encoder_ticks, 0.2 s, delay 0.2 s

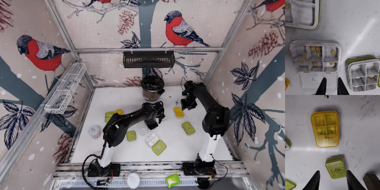R joints 4 115 104 -81 1 0, 379 -283 124, -2 -1 -100, 5 -100 0, 42. L joints -49 119 94 -62 2 14, 268 -7 57, 3 -5 -100, -88 -47 0, 16. Camera -118 50 887, 65 0 -76, -1 -100 -1
2088,3355,3234,1128,2058,2048,42,1495,3402,3117,1340,2067,2203,16

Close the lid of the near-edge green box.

2088,3355,3234,1128,2058,2048,42,1305,3292,2985,1364,2071,1979,20
